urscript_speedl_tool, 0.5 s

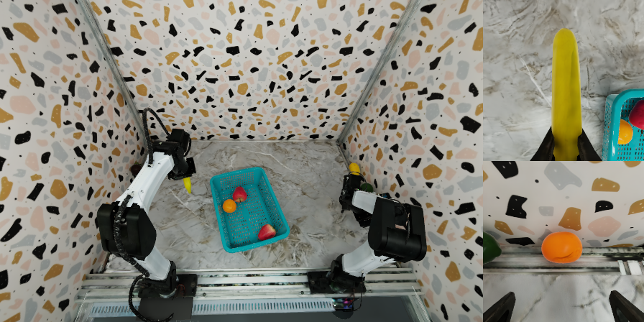R 562 790 382, 79 61 1, 2 -2 -100, 94. L -219 668 485, -4 94 33, 96 -5 28, 19. Camera 857, 1 76 64, 100 -2 0

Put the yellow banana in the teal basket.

speedl(in_tool([0.000, 0.000, 0.000, 0.00, 0.00, 0.00]), a=5) # right
rq_move(0) # right
speedl(in_tool([-0.086, 0.241, -0.059, -0.12, -0.07, -0.35]), a=5) # left
rq_move(218) # left
